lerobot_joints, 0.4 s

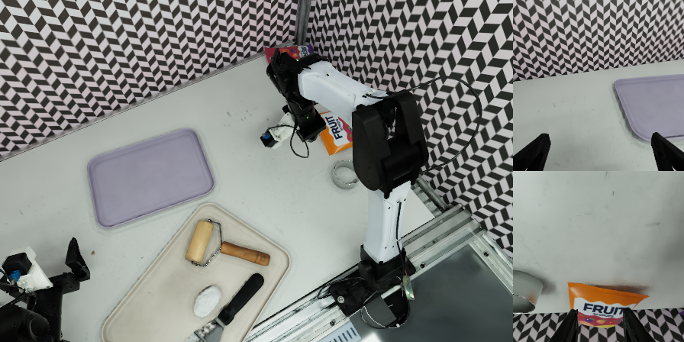R joints -2 112 89 -66 15 -90, 375 -362 78, 0 -28 -96, 100 -3 1, 40. L joints 3 90 13 69 16 3, 368 282 112, 96 -22 -15, -22 -98 -2, 93. Camera -3 -5 804, 42 -23 -88, -48 -87 -1
{"right_j1.pos": -2.2, "right_j2.pos": 112.1, "right_j3.pos": 89.1, "right_j4.pos": -65.7, "right_j5.pos": 15.4, "right_j6.pos": -90.3, "right_grip.pos": 44, "left_j1.pos": 3.4, "left_j2.pos": 89.7, "left_j3.pos": 12.8, "left_j4.pos": 69.1, "left_j5.pos": 15.9, "left_j6.pos": 3.2, "left_grip.pos": 100}

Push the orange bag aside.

{"right_j1.pos": -4.4, "right_j2.pos": 115.5, "right_j3.pos": 94.8, "right_j4.pos": -68.3, "right_j5.pos": 19.1, "right_j6.pos": -89.7, "right_grip.pos": 45, "left_j1.pos": 3.4, "left_j2.pos": 89.7, "left_j3.pos": 12.8, "left_j4.pos": 69.1, "left_j5.pos": 15.9, "left_j6.pos": 3.2, "left_grip.pos": 100}
